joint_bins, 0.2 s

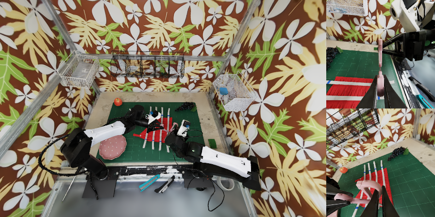R joints 66 48 38 -31 59 59, 219 -166 226, 93 0 -36, -14 -92 -36, 9. L joints -42 92 57 10 52 10, 228 -74 217, -12 -95 -29, -98 7 18, 9. Camera -119 -60 880, 60 -3 -80, -2 -100 2

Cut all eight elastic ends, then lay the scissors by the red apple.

129 128 119 134 129 130 0 127 132 123 136 127 128 0
